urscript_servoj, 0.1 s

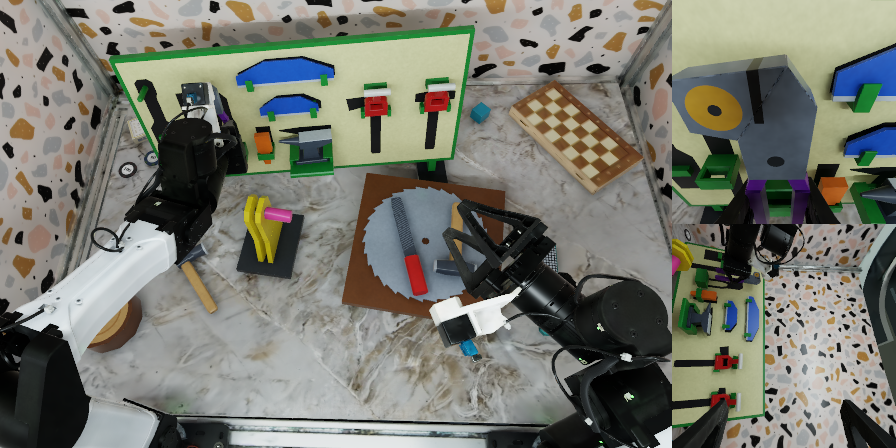R joints 25 37 32 11 -21 -89, 235 -127 345, 69 72 9, -7 -5 100, 83. L joints -17 90 60 6 -19 -8, 470 221 226, 92 6 -38, 6 -100 1, 33. Camera -13 -21 860, 44 7 -90, 3 -100 -6
servoj([0.4361, 0.6498, 0.5602, 0.1843, -0.3690, -1.5525]) # right
rq_move(25) # right
servoj([-0.2921, 1.5712, 1.0481, 0.1053, -0.3280, -0.1388]) # left
rq_move(163) # left

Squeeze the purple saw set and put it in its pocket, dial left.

servoj([0.4451, 0.6485, 0.5609, 0.1873, -0.3582, -1.5536]) # right
servoj([-0.2911, 1.5749, 1.0430, 0.1087, -0.3372, -0.1449]) # left
rq_move(255) # left
